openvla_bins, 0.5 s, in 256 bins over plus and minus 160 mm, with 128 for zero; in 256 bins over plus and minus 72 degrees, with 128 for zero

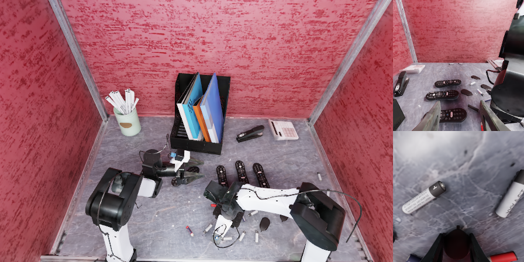R 117 357 874, -2 64 77, -87 -39 30, 32. L 16 144 824, 100 0 1, 0 77 -64, 53. Camera 910, 1 -65 -76

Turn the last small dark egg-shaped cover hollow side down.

128 124 124 128 128 128 127 134 122 140 139 115 115 142
